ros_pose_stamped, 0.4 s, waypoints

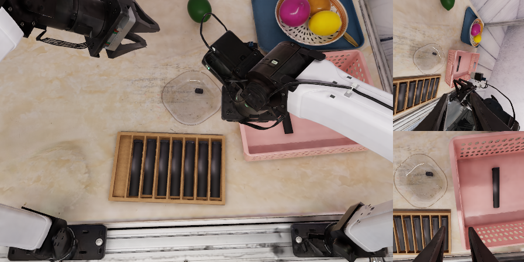R 262 -93 137, 28 -2 -96, -3 -100 1, 36. L 342 97 279, 25 -69 -68, 25 -63 73, 33. Camera -5 16 710, 36 -2 -93, -1 -100 1
right_pose: {position: {x: 0.2617, y: -0.0926, z: 0.1370}, orientation: {x: 0.990, y: -0.014, z: 0.142, w: 0.009}}
right_gripper: {position: 0.0362}
left_pose: {position: {x: 0.3421, y: 0.0974, z: 0.2788}, orientation: {x: 0.900, y: 0.168, z: 0.063, w: 0.396}}
left_gripper: {position: 0.0329}

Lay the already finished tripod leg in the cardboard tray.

right_pose: {position: {x: 0.3118, y: -0.2120, z: 0.1219}, orientation: {x: 0.994, y: 0.043, z: 0.102, w: 0.000}}
right_gripper: {position: 0.0365}
left_pose: {position: {x: 0.3422, y: 0.0974, z: 0.2790}, orientation: {x: 0.900, y: 0.168, z: 0.063, w: 0.396}}
left_gripper: {position: 0.0334}
